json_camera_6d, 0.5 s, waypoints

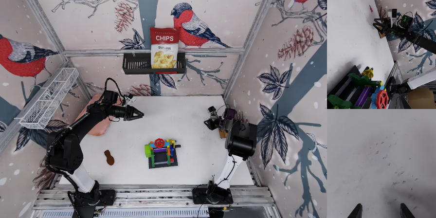R 313 88 1011, -39 -6 92, 87 -34 35, 39. L -128 37 803, 93 18 32, 36 -31 -88, 31. Camera 881, -1 -64 -77
{"right": {"position": [0.313, 0.088, 1.011], "rotation": [-0.295, -0.938, -0.180, 0.874, -0.341, 0.345], "gripper": 0.039}, "left": {"position": [-0.128, 0.037, 0.803], "rotation": [0.056, -0.932, 0.357, 0.363, -0.314, -0.877], "gripper": 0.031}}

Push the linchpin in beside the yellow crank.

{"right": {"position": [0.404, 0.063, 1.049], "rotation": [-0.051, -0.931, -0.360, 0.997, -0.070, 0.040], "gripper": 0.039}, "left": {"position": [-0.128, 0.037, 0.803], "rotation": [0.056, -0.933, 0.357, 0.362, -0.314, -0.878], "gripper": 0.030}}
